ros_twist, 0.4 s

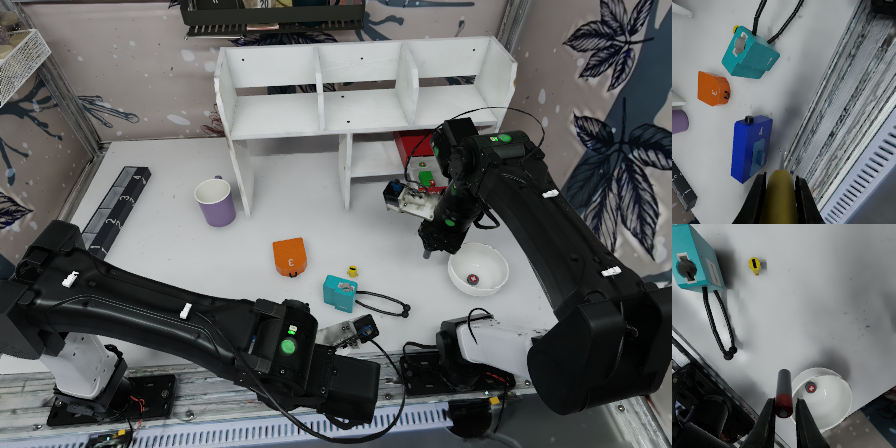R 176 -271 174, 21 10 -97, 83 -55 12, 13. L 13 -33 137, 53 -7 -85, -80 -35 -48, 19. Camera -227 -69 712, 65 -5 -76, -8 -100 -1

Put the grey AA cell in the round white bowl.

right_twist: {linear: {x: 0.014, y: -0.127, z: -0.008}, angular: {x: 0.04, y: -0.02, z: -0.14}}
right_gripper: {position: 0.007}
left_twist: {linear: {x: 0.000, y: 0.000, z: 0.000}, angular: {x: 0.00, y: 0.00, z: 0.00}}
left_gripper: {position: 0.000}
